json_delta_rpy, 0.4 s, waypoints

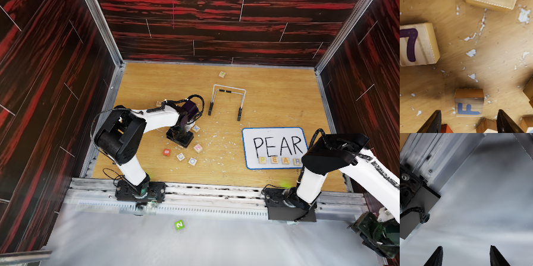R -130 -440 174, 0 0 -100, -75 -67 0, 49. L 220 158 33, 0 1 -100, -46 -89 -1, 54. Camera -173 49 889, 46 3 -89, 5 -100 0

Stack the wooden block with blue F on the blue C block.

{"right": {"position": {"x": 0.3, "y": -0.5, "z": 0.5}, "rotation": {"roll": 0.2, "pitch": 0.0, "yaw": -0.3}}, "left": {"position": {"x": 1.4, "y": -1.3, "z": -17.0}, "rotation": {"roll": -0.5, "pitch": -0.1, "yaw": -0.4}, "grip": 0.59}}
